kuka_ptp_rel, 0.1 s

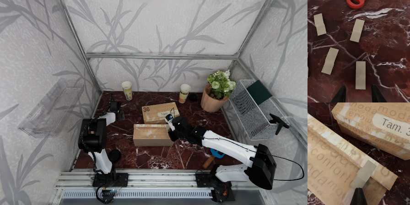R joints 49 75 53 -28 8 10, 249 -52 152, 52 38 -76, 60 -80 1, 0. L joints 1 103 58 -12 -7 -9, 427 331 45, 54 13 -83, 21 -98 -2, 35. Camera -139 61 879, 65 -1 -76, 0 -100 1

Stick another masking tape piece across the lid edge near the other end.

R: PTP_REL {A1 0.13, A2 -0.01, A3 0.03, A4 0.08, A5 0.21, A6 0.15}
L: PTP_REL {A1 -0.08, A2 0.03, A3 0.06, A4 -0.12, A5 -0.02, A6 -0.05}
L: GRIP(34.5)
